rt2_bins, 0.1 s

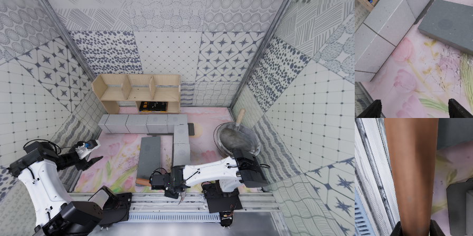R 28 -23 84, 3 13 -99, 96 -28 -1, 25. L 201 342 239, 58 -39 -71, -78 -51 -35, 70. Camera -75 -44 804, 63 -6 -78, -10 -100 0

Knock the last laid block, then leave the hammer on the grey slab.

0 128 128 128 127 129 128 255 128 128 128 128 128 128 52
